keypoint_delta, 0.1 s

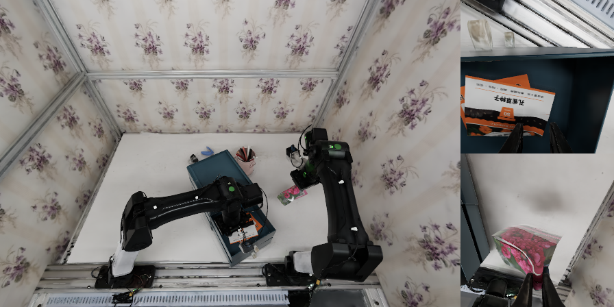R 255 623 388, 3 97 22, 91 -11 39, 8. L 13 738 261, 7 99 -12, -88 0 -48, 24. Camera 866, 0 76 65, 100 0 0

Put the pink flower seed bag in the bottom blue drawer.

R500500500508499503492501496 L498463502503502504511499508
